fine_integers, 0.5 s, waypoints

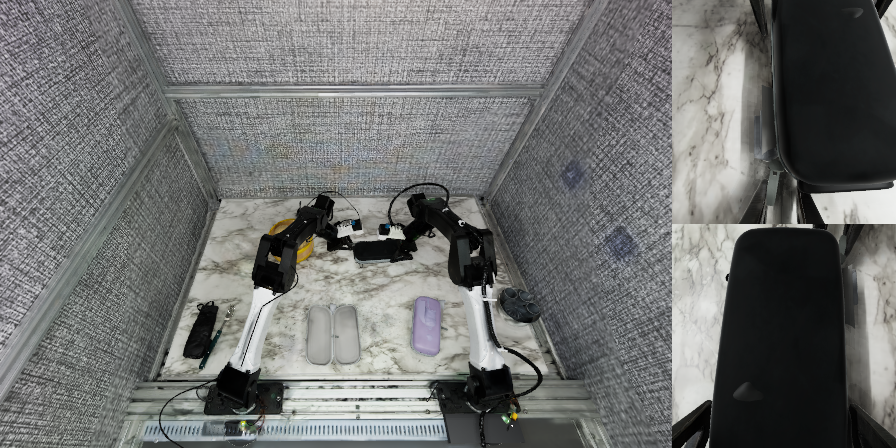R 466 -135 32, -8 57 -82, 100 8 -4, 91. L 494 11 18, 1 -69 -73, -100 -1 0, 19. Camera -125 60 905, 63 0 -77, 0 -100 -1
46584,-13506,3153,-17836,-19162,-5228,9115,49446,1128,1826,17908,-17680,7136,1929

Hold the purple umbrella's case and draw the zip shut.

45038,-14499,11303,-20232,-17670,-5201,9239,44107,5139,9001,19894,-15653,8163,1958
